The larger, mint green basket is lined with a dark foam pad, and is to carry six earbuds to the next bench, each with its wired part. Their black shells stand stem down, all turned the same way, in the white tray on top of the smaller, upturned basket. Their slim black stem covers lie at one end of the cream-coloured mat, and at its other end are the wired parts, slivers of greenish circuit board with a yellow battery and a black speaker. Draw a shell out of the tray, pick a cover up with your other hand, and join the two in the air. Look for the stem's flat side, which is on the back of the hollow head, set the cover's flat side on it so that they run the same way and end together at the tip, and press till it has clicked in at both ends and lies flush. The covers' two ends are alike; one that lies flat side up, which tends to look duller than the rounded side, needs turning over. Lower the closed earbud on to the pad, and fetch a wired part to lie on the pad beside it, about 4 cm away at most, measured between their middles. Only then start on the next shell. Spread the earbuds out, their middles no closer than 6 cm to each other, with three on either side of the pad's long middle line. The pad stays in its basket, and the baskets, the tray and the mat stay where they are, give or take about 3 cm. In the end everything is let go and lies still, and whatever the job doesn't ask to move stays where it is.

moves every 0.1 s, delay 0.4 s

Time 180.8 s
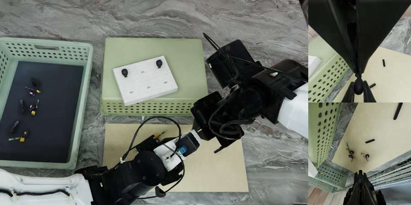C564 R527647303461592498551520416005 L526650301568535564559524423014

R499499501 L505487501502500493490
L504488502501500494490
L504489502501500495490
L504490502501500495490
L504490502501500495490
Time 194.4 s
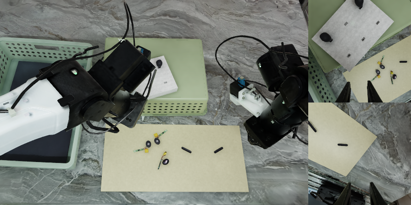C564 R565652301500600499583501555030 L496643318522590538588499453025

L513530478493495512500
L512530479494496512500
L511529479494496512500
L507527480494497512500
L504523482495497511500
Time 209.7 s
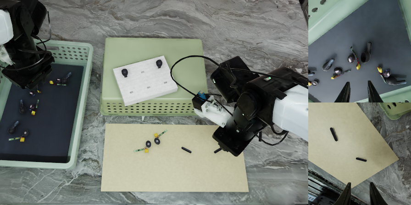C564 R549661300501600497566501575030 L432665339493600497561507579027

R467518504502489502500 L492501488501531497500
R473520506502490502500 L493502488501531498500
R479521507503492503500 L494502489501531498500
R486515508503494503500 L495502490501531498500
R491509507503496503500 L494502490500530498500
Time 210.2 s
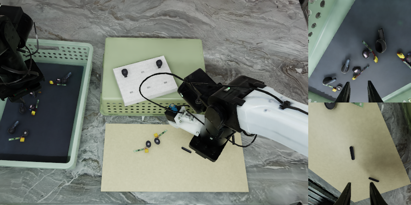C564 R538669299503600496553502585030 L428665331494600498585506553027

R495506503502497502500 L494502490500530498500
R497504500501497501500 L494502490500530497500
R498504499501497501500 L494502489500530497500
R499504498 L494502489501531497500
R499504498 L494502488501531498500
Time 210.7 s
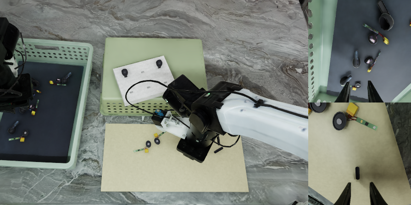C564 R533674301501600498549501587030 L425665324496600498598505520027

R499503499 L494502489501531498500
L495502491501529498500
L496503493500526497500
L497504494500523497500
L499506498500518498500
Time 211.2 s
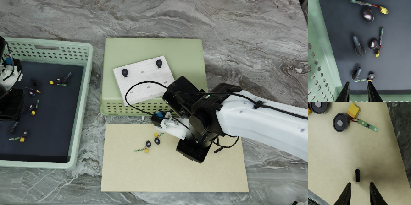C564 R533675301501600499548501588030 L422665317497600499599503485027

L501509500501513498500
L502510502501510498500
L502511503501508498500
L502509504502506498500
L502507505502504498500
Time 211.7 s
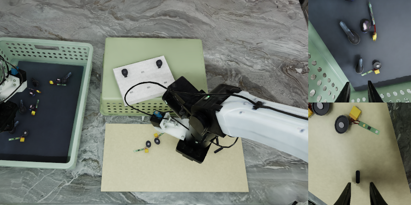C564 R533675301500600500547500588030 L420665313498600498592501462027

L502505505
L502503506
L502503505
L502503505
L502503504
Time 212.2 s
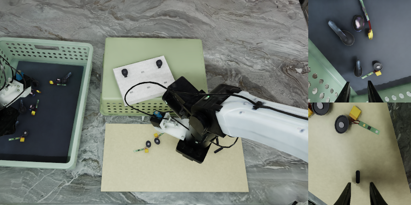C564 R533675301500600500547500588030 L420668312499600499589501454027

L502503502
L501503501
L500502500
hold
hold
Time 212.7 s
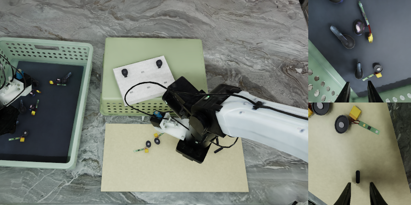C564 R533675301500600500547500588030 L420668313500600501588500453027

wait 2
R499503498499501499500 L500503500
R498505497499502499500 L500506501
R498505497 L500506501
R499506499 L500507500
R499507501 L500509499
R499506502 L500508497
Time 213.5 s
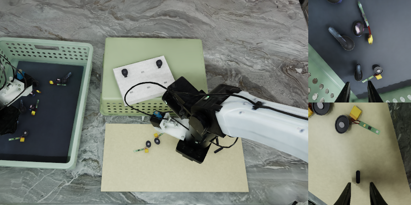C564 R532675301501600499547500588030 L420669313500600500589500453027

R499506502 L500509497
R498504503 L500509498
R498504503 L500508499
R498504503 L500506498499500500488
R498504502 L500503498499500500488
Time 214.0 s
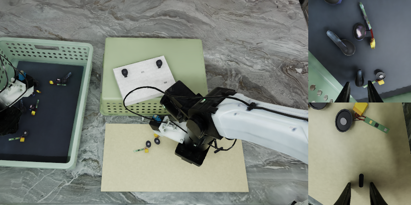C564 R533677299502600498547501588030 L420671314500600500589500453027

R499504502 L500502498499500500493
R499504502 L500502498
R499504502 L500501498
R499504502 L500501498
R499504501
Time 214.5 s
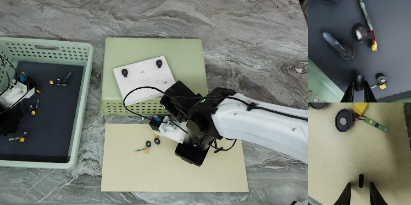C564 R533677299502600498547501588030 L420673314500600500589499453015

R499504502
R499504502
R499504502
R499504502
R499504501
R499504502
R499504501501501501476 L500500500500500500494
R499504501501501501476 L500500500500500500494
R499504500500501501489
R500504499
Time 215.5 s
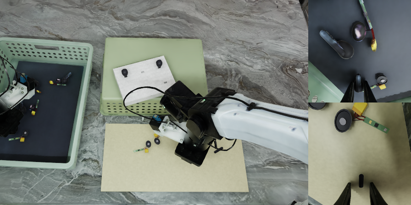C564 R533677299502600498547501588030 L420673314500600499589499453015

R501504499
R501504499 L500500500500500500505
R501504499
R501504499
R501504499
R500504499
R501504499
R501504499
R501504499
R500504499
R501504499 L500498500
R501504499 L500496500
R501504499 L500496500
R501504499 L500496501
R501504499 L499496500
R501504499 L498496499
R500503499 L498497497
R500504499 L497497495
R501504499 L498497496
R501504499 L498497497
R501504499 L499497499
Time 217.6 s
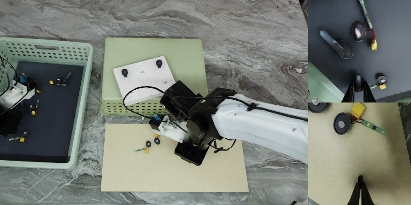C564 R532677300501600499548500588005 L420673314501600499589499454014

R501504499 L499497499
R501504499 L499497499
R501504499 L499496499
R501504499 L499497499501500501514
R501504499 L499497499501500501508
R501504499
R501504499
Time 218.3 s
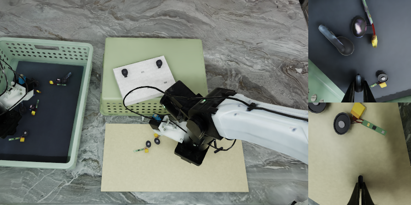C564 R532677300501600499548500588005 L420673313501600499589499454014

R501504499
R501504499
R500504499
R501504499
R501504499
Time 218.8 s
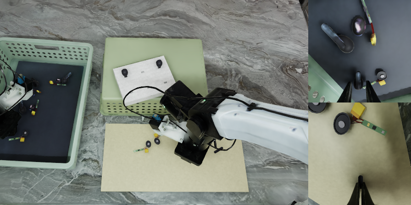C564 R532677300501600499548500588005 L420672313501600500589499454022

R501504499
R501504499
R500504499
R501504499
R501504499
R501504499
R500497500501500506500 L501490500
R499491500502498511500 L501479500
R497485500503496517500 L506469501504503494500
R494479501504494520500 L511461506508506489500
R489473505506493522500 L524465507511510483500
R484470509507492524500 L537472506512512479500
R482471511508492524500 L546478505512514477500
R482472510508492524500 L550481504513514476500
R482471509508491525500 L553483502513515475500
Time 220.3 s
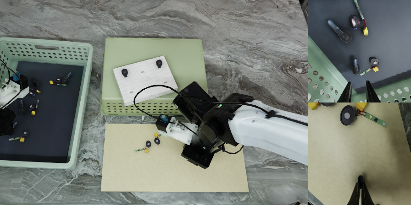C564 R533675299487599500546506589005 L421663311506600505587498450022

R481470509508491525500 L554482504514515474500
R481468510509491526500 L553480508515515474500
R480467510509491526500 L554478510516515474500
R480466510510491526500 L554477510517515474500
R480465510510490526500 L554476509517515473500
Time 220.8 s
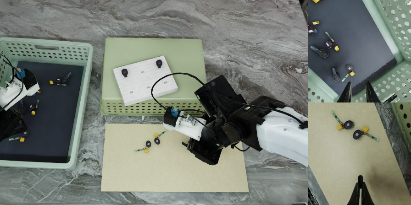C564 R530669301465594504540511591005 L434657310528595514578486439022

R481465509511490526500 L553475509517514473500
R482465509511491527500 L553473510518514472500
R482465508511491527500 L552472510518514472500
R482464509512491527500 L551470510518514471500
R483463509512491527500 L550468511518514471500
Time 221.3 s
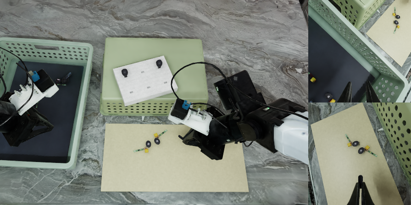C564 R526662303440580506530515594005 L452651309556580520560477423022

R484463509513491527500 L550466510518515471500
R485463508513491528500 L550465509519515471500
R485464507513491528500 L549464508519515471500
R486464507512491527500 L548465507518515471500
R487465508512491527500 L548464507519515471500
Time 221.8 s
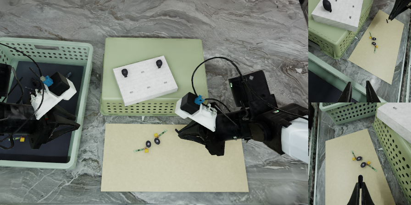C564 R522657305423564506522517596005 L467647309576561521543476413022

R488464508511491527500 L547461507520516471500
R489464507511491527500 L546459505521516471500
R489463507511492526500 L543457504522515472500
R491464506511492524500 L538458502522514473500
R493466506511493520500 L530460499520512477500
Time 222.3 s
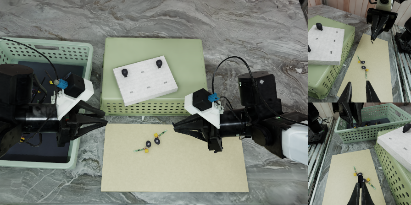C564 R518650307409540505511513599005 L483643310592535516524480405022

R493466506512494519500 L524464498517509483500
R493467505512495517500 L520466497515507488500
R494470504511495515500 L519472498512505491500
R496471503510496512500 L515479501510504493500
R495474502510497509500 L513484503508502494500
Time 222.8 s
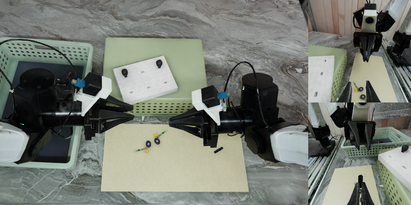C564 R514645308401515500502510599005 L497637311599509507508488401022

R494479500509498506500 L512485505507501495500
R493483499507498504500 L514485505507501495500
R493487500505499502500 L515485506507501496500
R493489502504500502500 L515486506507500496500
R494489504504501502500 L511487505507500496500
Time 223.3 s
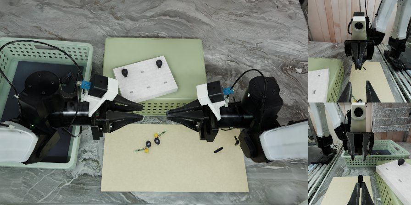C564 R513641310400504499499507600005 L501634310600504503503492400022

R496489506504501502500 L508489505506500496500
R498490507505502502500 L506490505505500496500
R499490507505502502500 L506489505505501496500
R499490507505501502500 L506488504506501496500
R499490506505501502500 L506487504506501496500
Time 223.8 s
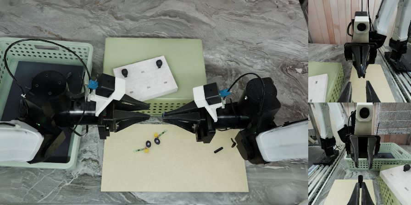C564 R510639308400502496496505600005 L504633310600504503503494400022

R499491506504501501500 L505488503506501496500
R499493505503501501500 L503491502505501497500
R499495503 L501494501503500498500
R500497502 L500497500
R500497501
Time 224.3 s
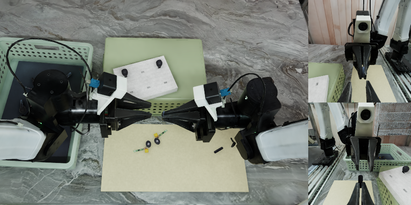C564 R510638309400502496496503600005 L506632311600502503503496400022

R500497500
hold
hold
hold
hold
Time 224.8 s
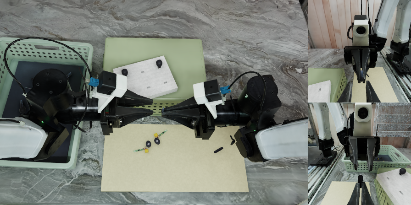C564 R510637310400501497497502600005 L506630311600500503503499400022

hold
hold
hold
hold
L505499498
L509497496
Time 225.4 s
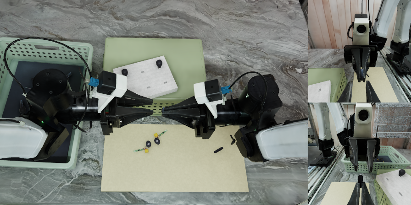C564 R510637310400501497497501600005 L506630311600500503503499400022

L510497496
L510496500
L509495503
L508495504
L508497504
L508498504
L508499505
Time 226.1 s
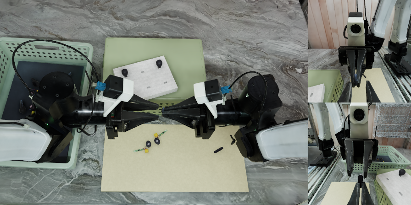C564 R510637310400501497497501600005 L510630309600500501501498400022

L506501505
L503503505
L502504504
L501504504
L501503504
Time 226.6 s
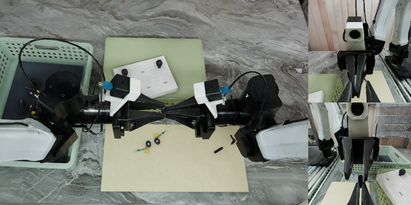C564 R510637310400501497497501600005 L512628308600499501501500400022

L501503504
L501503503499499501483
L501502502500500501483
L500501501500500500494
hold
hold
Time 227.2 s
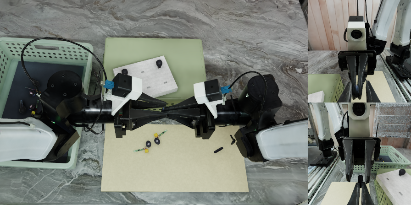C564 R510637310400501497497501600005 L513629309600500502502499400012

hold
L500500500500501500506
hold
hold
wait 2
R500500499501500500514
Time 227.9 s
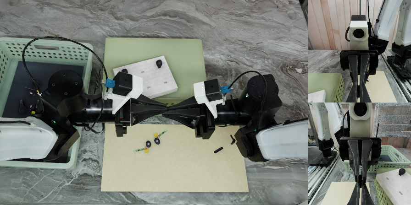C564 R510637310400501497497502600005 L513629310600500503503499400005

R500500500501500500514
R500500500501500500509
hold
hold
hold
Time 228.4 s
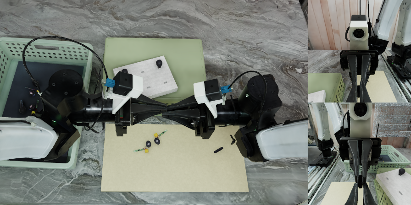C564 R510637310400501498498502600014 L513629310600501503503498400005

R510501500 L495500499500499501500
R520501500 L490501498
R526502499496504498512 L493506497498497506500
R528503499491508496512 L498509494496495510500
R524505496486511494506 L503513493495493514500
R523511497481514492500 L505519494494491517500
R523517499476517491500 L507524495493491519500
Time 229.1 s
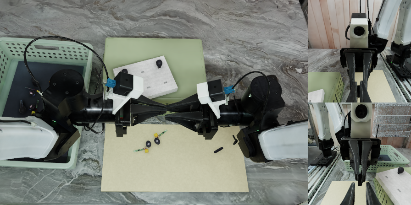C564 R514637311400501500500502600023 L513630310600502502502497400005

R524522500473519490500 L507523499493490519500
R524524500472519490500 L507519501494489519500
R525526500471520490500 L506517501495489519500
R525526499471520490500 L505516500495489519500
R526526498471520490500 L505516500496489519500
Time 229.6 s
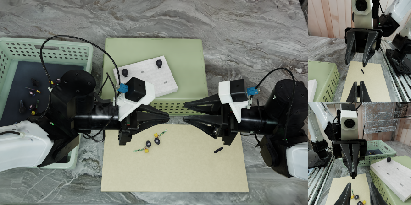C564 R522634309401507514515511598030 L515634307598518506508489401005

R526525498471520490500 L504516500496489519500
R526522499471520491500 L504516500495490518500
R526518499473520491500 L503516501495489518500
R527513500474520492500 L503517500494489518500
R527512499475521492500 L503521499493489519500
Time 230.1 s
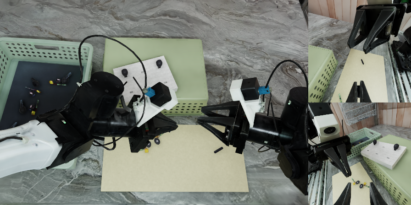C564 R532639309410526536543533584030 L520641304590542512521483404005

R527512498474521492500 L502524499492489520500
R527511497475521492500 L502524499492489520500
R528510497475521492500 L502524498492489520500
R528510497476521492500 L502523497493489520500
R528509496476521492500 L501524496493489520500
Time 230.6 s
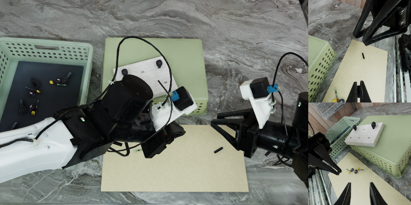C564 R540642309423544546563545563030 L524645303580558516531482407005

R528509496477522492500 L501524496493489521500
R528508496477522492500 L500524496493489521500
R528509496477522492500 L499523496493489521500
R529509495477522492500 L498523495493489521500
R529508495477522492500 L497524494493489521500
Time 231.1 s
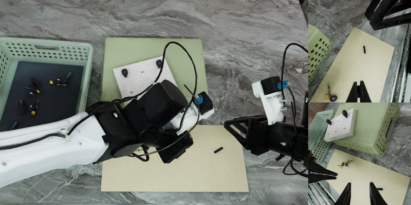C564 R550646308442565549581549531030 L530652301562577515544482412005

R529507495477522491500 L496524494493489521500
R529507495478522491500 L495524493492490522500
R529507494478522491500 L495523493492490522500
R529507493478522491500 L494522492492490523500
R529506493478523491500 L492523490493490523500
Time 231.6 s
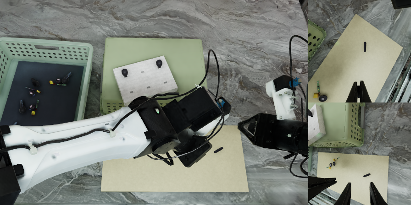C564 R558648308459581543590544501030 L535658300546588513554483418005

R529505492478523491500 L490524489493490524500
R529505492478523491500 L488524489492491524500
R521504492484517494500 L484519492494493520500
R519504491485515494500 L480518493495493520500
R518503491486514495500 L478516493495494519500
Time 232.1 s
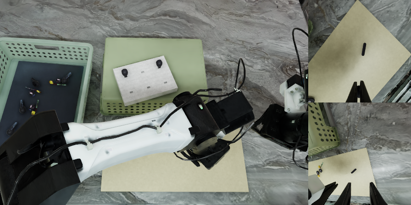C564 R569651307480594528590529467030 L542665298526596507566488426005

R518502493485514495500 L482516494496494518500
R514501494488511496500 L481515494497496516500
R512501493489510496500 L479514493498497514500
R512501492489510496500 L480512494499498512500
R513501493488511496500 L483511496500499510500
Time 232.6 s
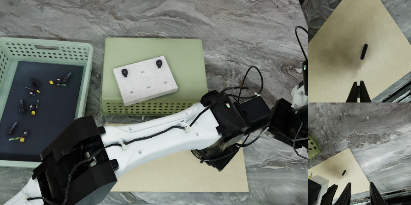C564 R575653306491598515584515448030 L543670297512599501572492431005

R514501493488511496500 L485512497500499509500
R513501493489510497500 L486512498500499508500
R509500493491507497500 L487510498500499508500
R506500493493505498500 L487508498500499507500
R504499493494503499500 L487507499500499507500
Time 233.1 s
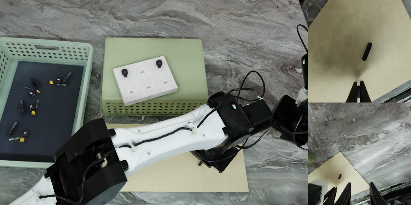C564 R579653307496600507579507439030 L542672296506600499574495433005

R504499493494503499500 L487507498501499507500
R503499494494502499500 L487507498501500507500
R503499494495502499500 L488507498500500507500
R503500495496502500500 L490506498500500506500
R502500496497502500500 L492505498500500504500
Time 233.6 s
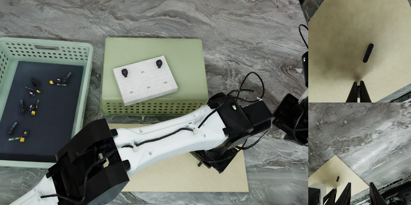C564 R580654306498600504577504436030 L542673296505600499574495433005

R501500497 L497500499
L500498500
hold
hold
hold
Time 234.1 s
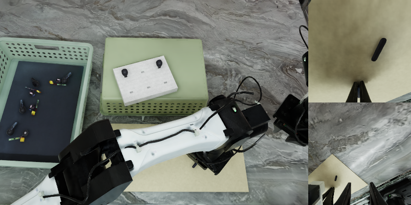C564 R581653305499600500575501434030 L538676296499600499574500433005

hold
hold
hold
hold
hold
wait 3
